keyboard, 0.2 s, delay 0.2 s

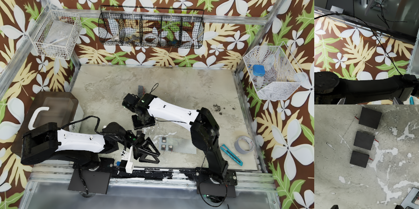R -61 814 369, -10 99 7, 95 8 29, 52. L 9 653 169, 83 -17 -54, -1 95 -31, 43. Camera 926, 1 85 52, 100 -2 0

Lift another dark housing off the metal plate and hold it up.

R> d37 f2 s18 i4 q15 L> x1
